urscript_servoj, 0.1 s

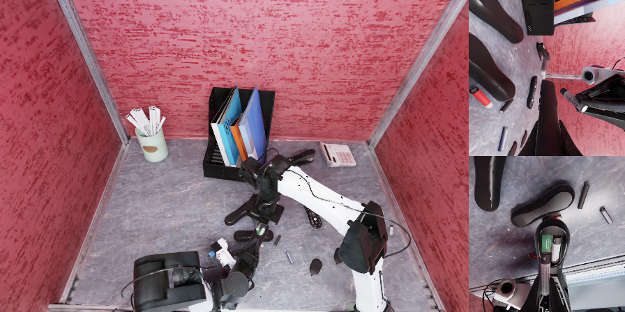R joints 44 118 111 -85 -14 72, 247 -9 153, -19 13 -97, -46 -89 -3, 9. L joints -76 104 18 75 -47 -99, 205 2 109, 88 -46 -12, 11 -5 99, 20. Camera -111 81 910, 65 -1 -76, -1 -100 1
servoj([0.7748, 2.0536, 1.9317, -1.4897, -0.2387, 1.2498]) # right
rq_move(231) # right
servoj([-1.3246, 1.8118, 0.3113, 1.3061, -0.8279, -1.7236]) # left
rq_move(202) # left

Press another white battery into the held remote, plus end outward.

servoj([0.7671, 2.0880, 1.9064, -1.4691, -0.2444, 1.2502]) # right
rq_move(255) # right
rq_move(255) # left
